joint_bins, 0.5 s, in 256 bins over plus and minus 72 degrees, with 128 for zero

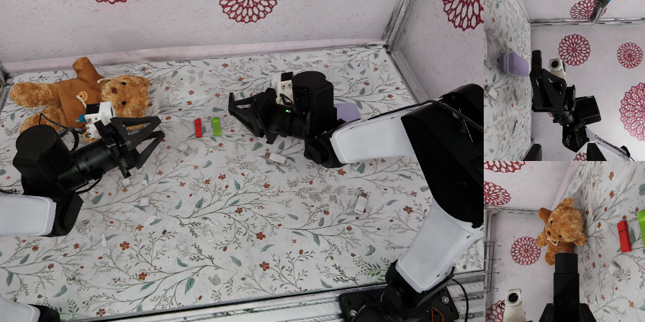R joints 22 99 44 37 -28 74, 395 -56 150, 60 75 -27, -6 -30 -95, 18. L joints -13 89 24 65 49 -90, 319 103 197, 47 -88 1, -3 0 100, 37. Camera -117 -1 691, 57 -7 -82, -12 -99 0

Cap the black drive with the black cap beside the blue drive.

139 159 185 53 179 83 0 132 124 124 128 128 128 104
